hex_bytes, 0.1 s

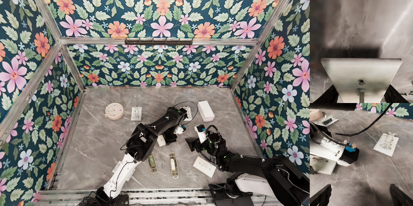R 236 845 417, -46 48 75, 86 1 52, 91. L 77 901 426, -17 98 -6, 37 1 -93, 66. Camera 923, 1 79 61, 100 -2 0

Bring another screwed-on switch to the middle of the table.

80080080080080080000B7F87FF7FE800800800AA3
